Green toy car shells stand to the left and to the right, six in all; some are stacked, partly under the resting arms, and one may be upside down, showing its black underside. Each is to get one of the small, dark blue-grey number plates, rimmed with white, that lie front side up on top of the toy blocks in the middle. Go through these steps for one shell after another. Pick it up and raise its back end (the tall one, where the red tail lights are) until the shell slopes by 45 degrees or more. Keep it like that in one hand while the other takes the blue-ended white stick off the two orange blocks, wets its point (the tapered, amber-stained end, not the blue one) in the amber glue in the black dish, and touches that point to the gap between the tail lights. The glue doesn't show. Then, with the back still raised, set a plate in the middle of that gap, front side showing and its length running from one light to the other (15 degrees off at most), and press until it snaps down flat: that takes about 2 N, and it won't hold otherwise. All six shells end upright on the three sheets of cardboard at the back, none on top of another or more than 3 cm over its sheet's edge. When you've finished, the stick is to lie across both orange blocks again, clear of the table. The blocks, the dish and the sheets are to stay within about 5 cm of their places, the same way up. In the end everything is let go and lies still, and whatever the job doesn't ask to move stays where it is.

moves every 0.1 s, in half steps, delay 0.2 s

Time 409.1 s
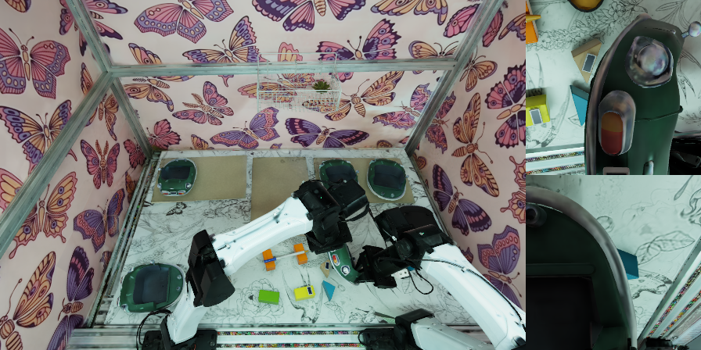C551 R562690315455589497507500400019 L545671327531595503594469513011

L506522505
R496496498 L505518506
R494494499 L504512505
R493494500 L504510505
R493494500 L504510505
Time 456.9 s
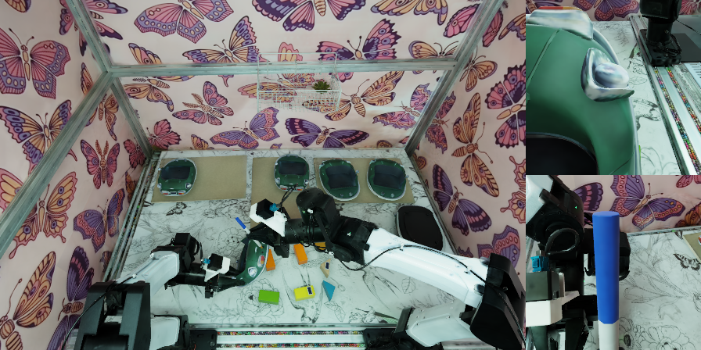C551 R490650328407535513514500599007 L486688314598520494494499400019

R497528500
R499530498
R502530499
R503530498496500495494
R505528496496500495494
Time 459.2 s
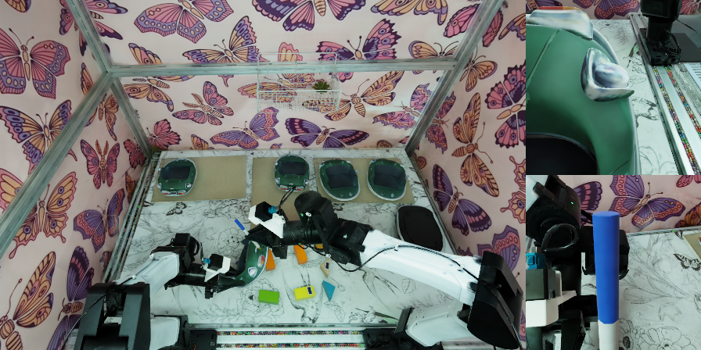C551 R489653329407534513514499599007 L486688314598521494495497400019

R502504499
R502504499
R502504499
R507498500
R511492501
R516492501
R516494501
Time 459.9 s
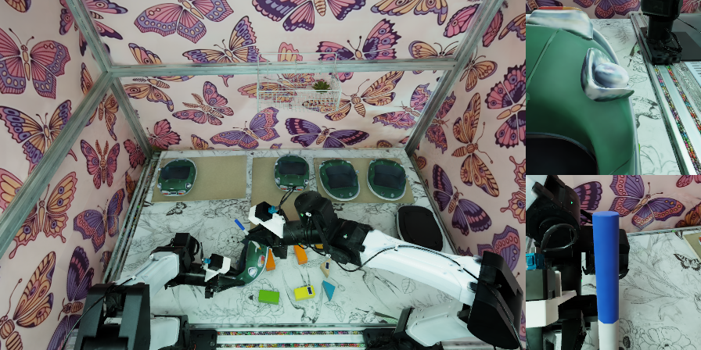C551 R489653328407534513514500599007 L486688314598521494494498400019

R513498500
R507502502
R504504502
R502506503
R502506503
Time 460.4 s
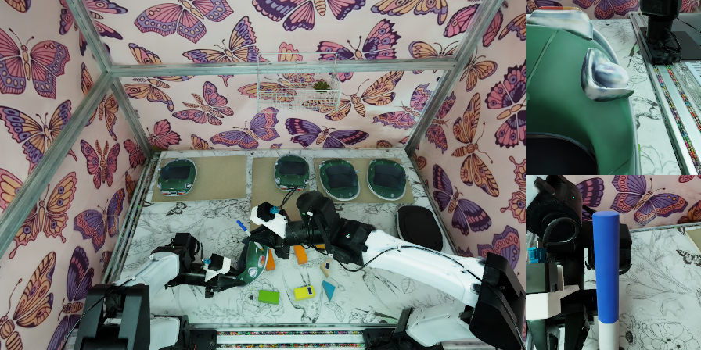C551 R490653328407535512513501599007 L486688314598521494494499400019

R501506504
R501506504
R501506504
R501506504
R501506504
R501506504
R501506504
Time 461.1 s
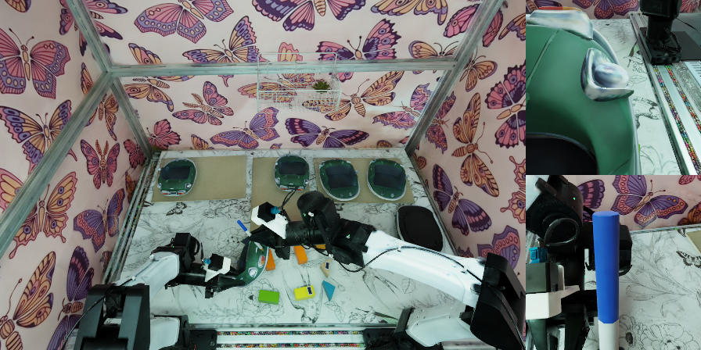C551 R490653328407534512513501599007 L486688314598521494494499400019

R500506503
R500506503
R501506504
R500506503
R500504503
R500504503
R500504503
R500504503
R500504503
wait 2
R513486500497500482494
R526472498494500466494
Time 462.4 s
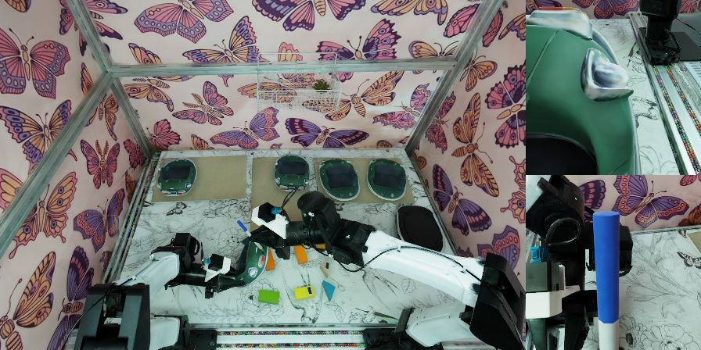C551 R490653328407534511512500599007 L486688314598521494494498400019

R550476497495498454494
R572482492495496451494 L498504501
R589514495496494452494 L487506510498496507490
R589534495497490457494 L479504519496488511490
R576534494502486466494 L473502523493484510490
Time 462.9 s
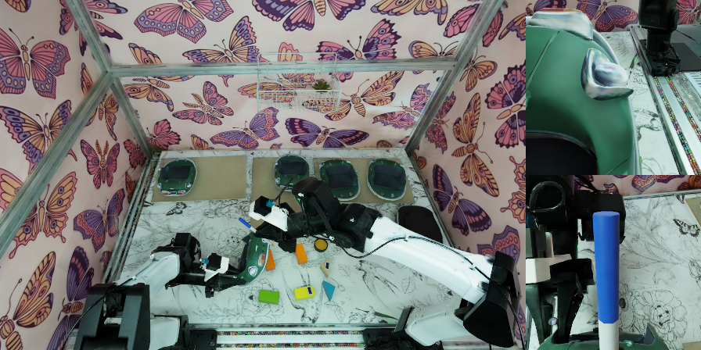C551 R496653330417555511513499599007 L487685314599515494494502400019

R566524497505482474494 L470500520490482510490
R560514502509480478494 L470496520489482511490
R558512506511480481494 L467494520489480511490
R554514509511480481494 L465492520489478511490
R553518510511480481494 L460492520487476510490
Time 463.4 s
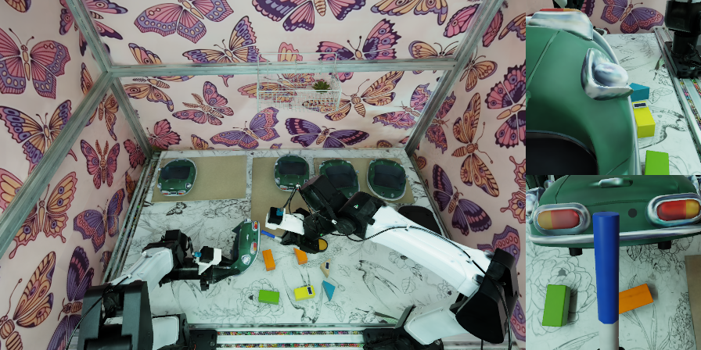C551 R513668331437578504507501600007 L482682321599515506506504400019

R547520509511482481494 L462494519484476509490
R530534512509480476494 L476502508483484508490
R513546513508480471494 L488510497483494508490
R500530513509484478494 L497514492483498508490
R482524519513484480494 L495518494483498508490
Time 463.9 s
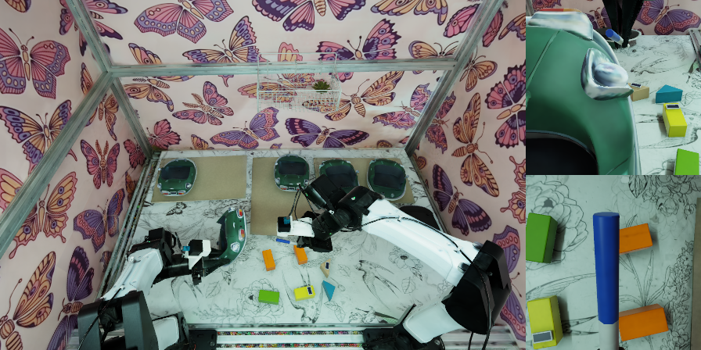C551 R525682334458591498495501600007 L476677326597515521520506402019

R463516524515482481494 L495518494484498509490
R457506523515486486494 L495518494484498509490
R458522524511488481494 L496518495486500508490
R461526525511488479494 L498516494489500509490
R459514526511490484494 L498514497493500508490
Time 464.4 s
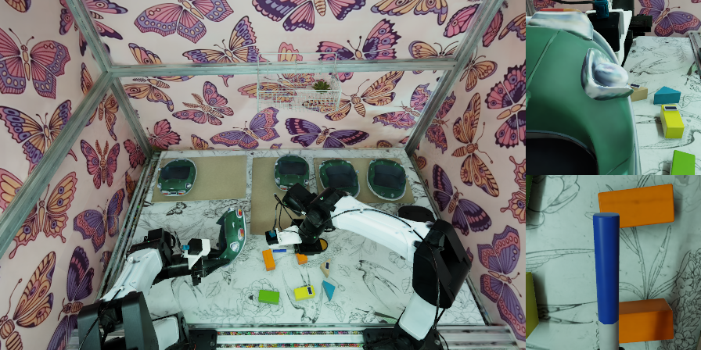C551 R523694336477597495486501599007 L476678325597516521521502402019

R463518521510490487494 L499510498496500505490
R471510518510492490494 L499506498
R468504517510494493494
R468504514509496498494
R472500509506498505494
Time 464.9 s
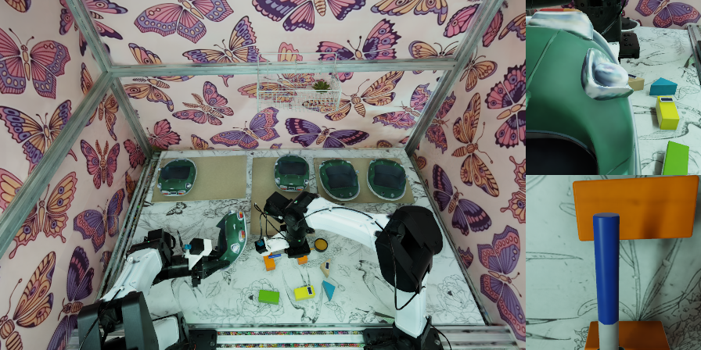C551 R520705339495600496479503598007 L475680325596520520521498402019

R474494509506500508494
R473488508507500512494
R474492505506500511494
R475494504504500512494
R472496503504500512494
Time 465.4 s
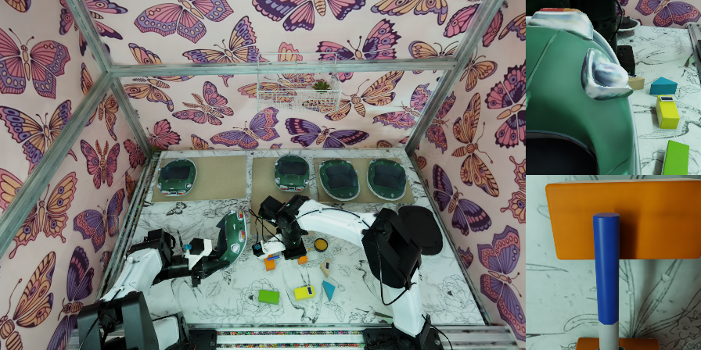C551 R519710340500600498477502597007 L475680325596520520521498402019

R474498502504500512494
R472498503504500512494
R474496502504500512494
R478494501503500510494
R480494500502502509494
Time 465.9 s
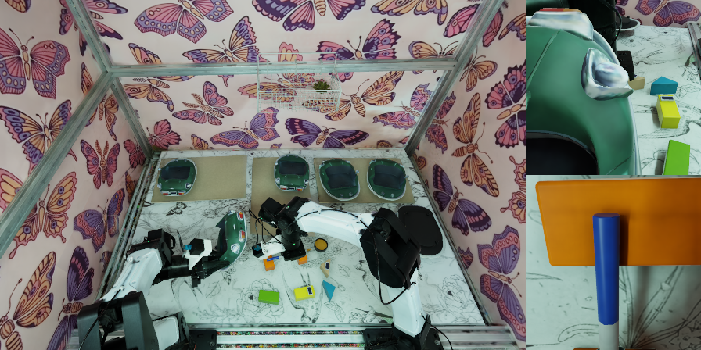C551 R519711340499600498477502597007 L475680325596520520521499402019

R482492499502502509494
R482492499503502508494
R482492499503502508494
R484492499503502508494
R484492499502502506494
R486492498502502506494
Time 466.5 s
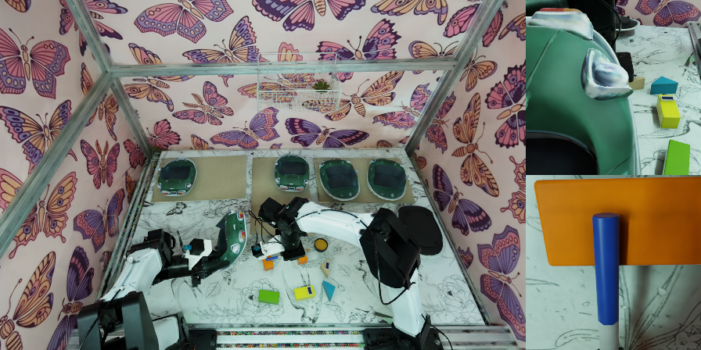C551 R518712340498600499476501597007 L475680325596520520521500402019

R486492498500502507494
R486492498500502507494
R489492499
R490492497
R492492499
R493494498
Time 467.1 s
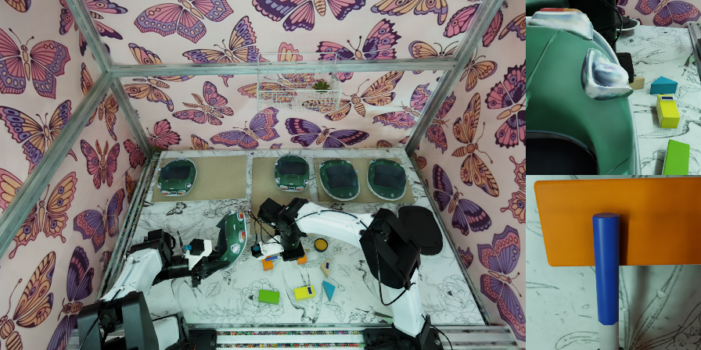C551 R518712340498600499477500597007 L475680325596520520521499402019

R493494498
R493494498
R494494499
R497494500
R498496501
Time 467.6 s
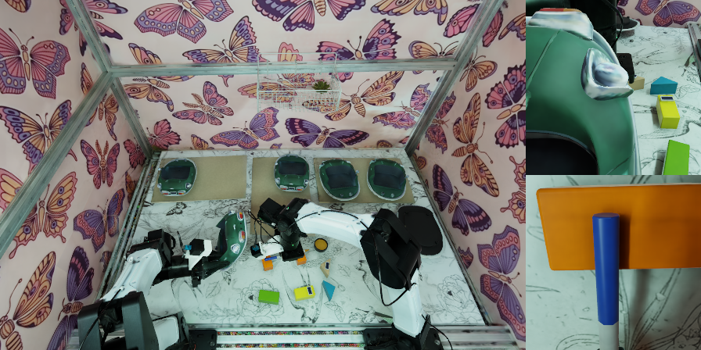C551 R517711340496600499477500597007 L475680325596520520521499402019

R500496500
R501496502
R501496502
R502498503
R501498504
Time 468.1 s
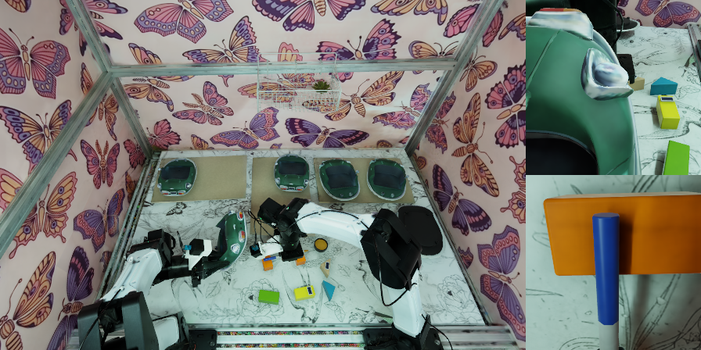C551 R516711339495600498477500597007 L475680325596520520521499402019

R501498504
R501498504
R501498504
R501498504502500499518
R501498504502500499518
R501498504502500499515
R502498503
R502498503
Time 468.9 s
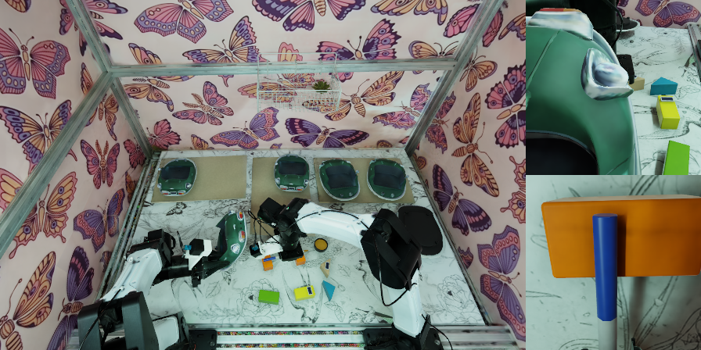C551 R516711340494600499477500597023 L475680325596520520521499402019

hold
R502472503
R503448500
R506438495500504497500
R513436487499510496500
R521454474497524492500
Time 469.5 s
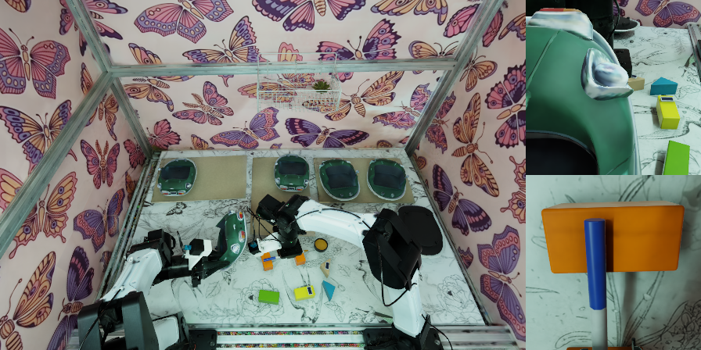C551 R515707341493600500477499597023 L475680325596520520521499402019

R522472466496538491500
R524488459496550491500
R526496458496556491500
R530502457494560489500
R528504461497562490500
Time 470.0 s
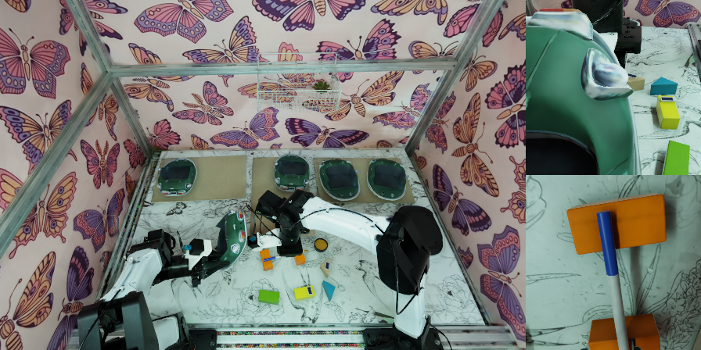C551 R515699337494600500493499600023 L475680325596520520521499402019

R528506464497562490500
R529506462497562490500
R528504464500562490500
R528504464500562490500
R529506465501562492500
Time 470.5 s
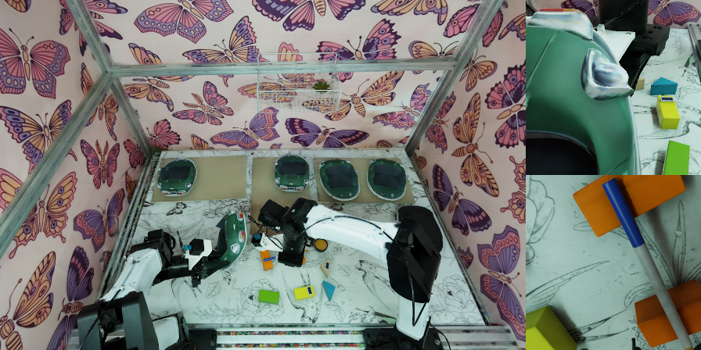C551 R519699330497600499527502596023 L475680325596520520521499402019

R530506467501564492500
R531508468501564492500
R527506469502564493500
R527508469504564492500
R527508472504564492500
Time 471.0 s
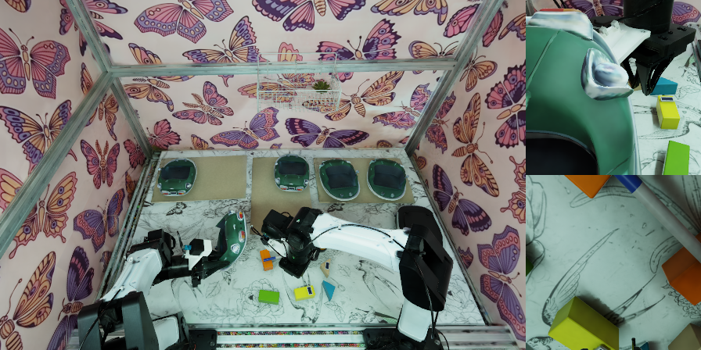C551 R523699323500600498559501581023 L475680325596520520521499402019

R528508474505562494500
R529510475507562492500
R522508483505546494500
R520508487506544495500
R521510489506540495500
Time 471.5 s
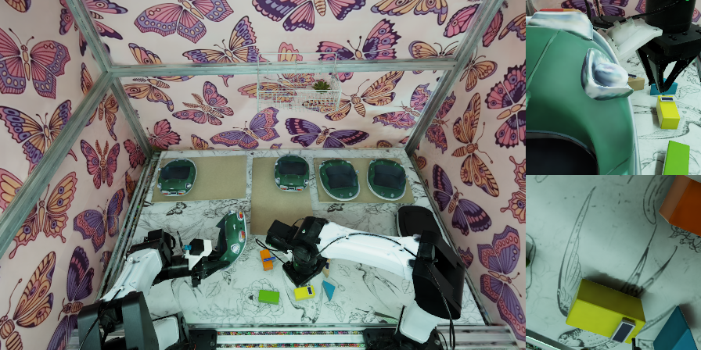C551 R527699317503600498585499553023 L475680325596520520521499402019

R523510485507540492500
R518508491505528494500
R517508492505528494500
R522510493505528494500
R524510489507532492500
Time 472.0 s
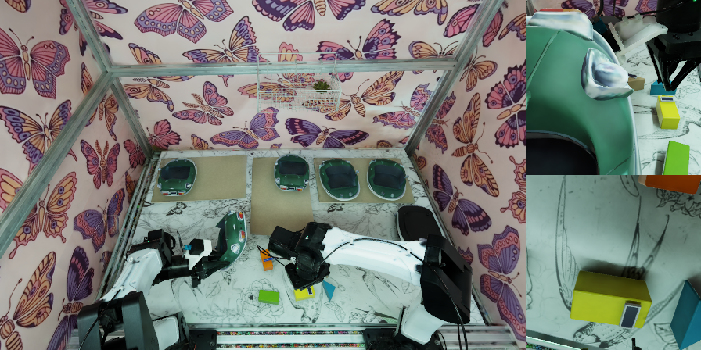C551 R528699315503600498593498537023 L475680325596520520521499402019

R524510489508530494500
R518508494506522495500
R514508499506514495500
R511508504506508495500
R512508503505506494500
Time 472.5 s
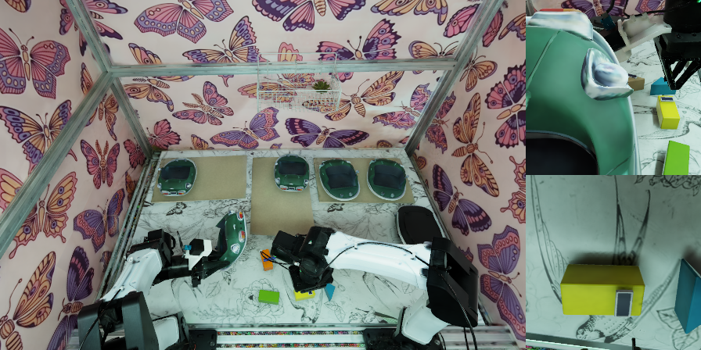C551 R530700312504600499597496523023 L475680325596520520521499402019

R512508503504504495500
R512508503504502495500
R511508501504502495500
R507504502
hold
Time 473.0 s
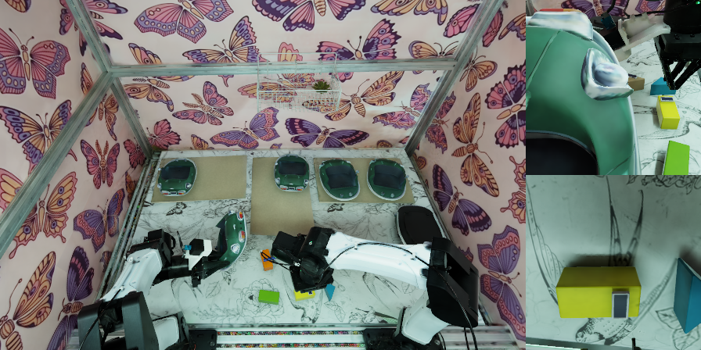C551 R531700313505600499598495520023 L475680325596520520521499402019

hold
hold
hold
hold
R503516500
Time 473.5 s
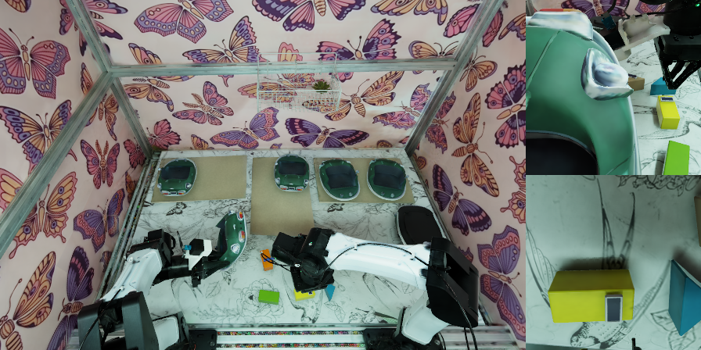C551 R532701313507600501598493520023 L475680325596520520521499402019

R505530504
R506538505500502500500
R502528509
R496524508
R496524508
R500528507
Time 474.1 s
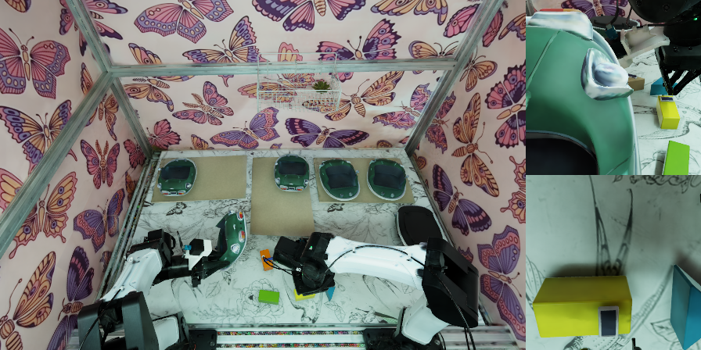C551 R533705312506600501598494520023 L475680325596520520521499402019

R502524506
R502524506
R502526506
R504530505
R504528505
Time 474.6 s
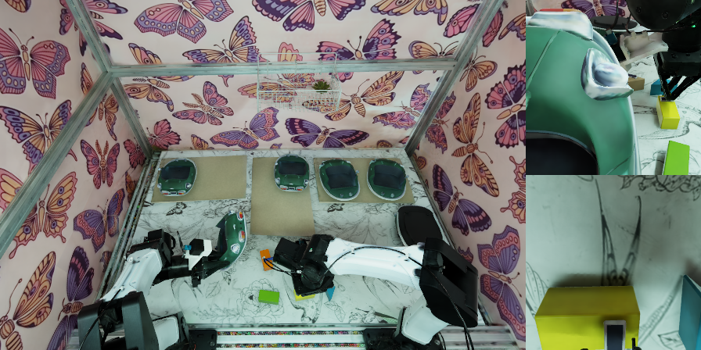C551 R532707313505600502598495519023 L475680325596520520521499402019

R504522505
R504516505
R505514504
R505512504
R505512504
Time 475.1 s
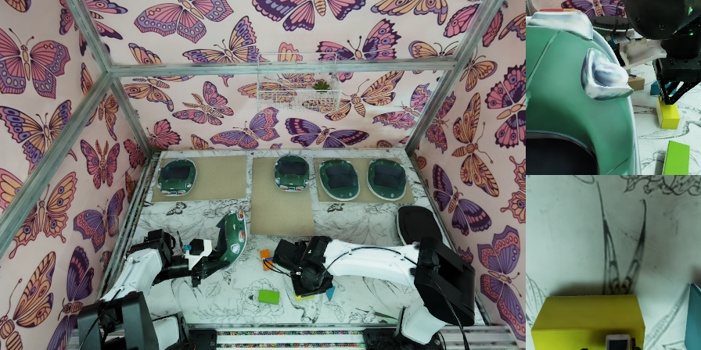C551 R532709313504600502598495519023 L475680325596520520521499402019

R505510504
R503506500
R501504502
R501504502
hold
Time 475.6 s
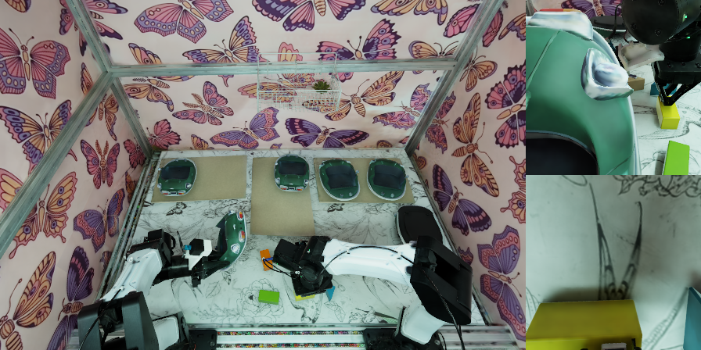C551 R532710313506600501598494519023 L475680325596520520521499402019

hold
hold
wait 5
R502502499499500498477
R502502499499500498477
R504502499499502498490
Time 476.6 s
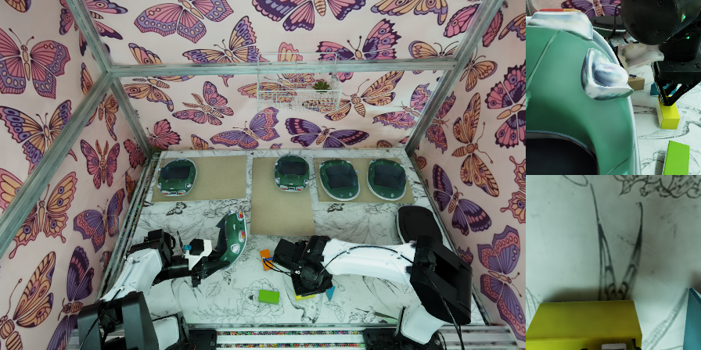C551 R532711313505600501598495519017 L475680325596520520521499402019

R504502499499502498490
R504502499499500498490
R500474500499502498490 L514510489500510500490
R497448502500504500490 L529518478500520500490
R480424510500508507490 L537526469500526500490
R459408516502512516490 L540530467501528502490
R453408518502516519490 L534528472504524502490
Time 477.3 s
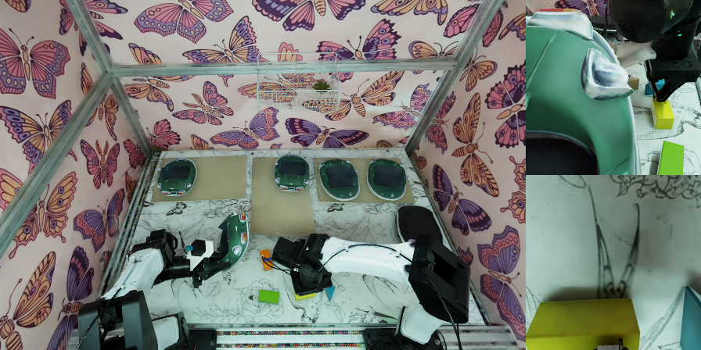C551 R532709314507600500598493519011 L477681323597520515516498401019

R451408515499518521490 L531526471506522501490
R453410511497520522490 L531528471503522500490
R450410511495522524490 L531530468503524500490
R464434502495516519490 L521522479503518500490
R466432501495516519490 L511512491503510500490
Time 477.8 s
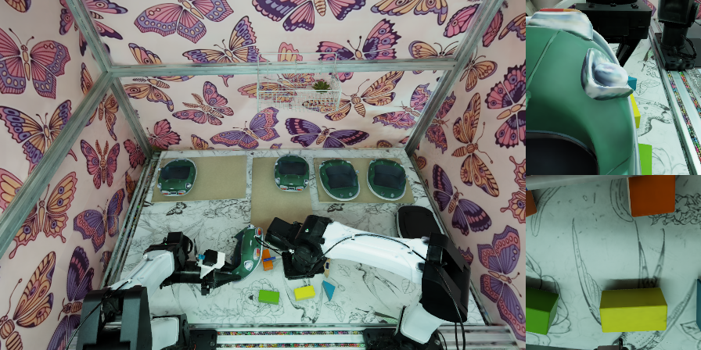C551 R523694320496600503599503511011 L484685316598520499500498400019

R466424501493518520490 L504506499
R453406508494520525490 L503504500
R462422504495516524490 L503504500
R467424500494516522490 L503504500
R469422496493516520490 L503504500
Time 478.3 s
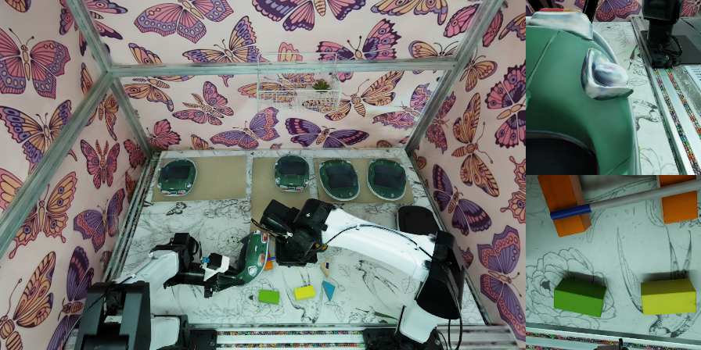C551 R515682324486599504599514501011 L486687314598520494495497400019

R461406502494518525490 L502504499
R469422499496514521490
R470436493495510516490
R470450490493506510490
R463452491494506509490
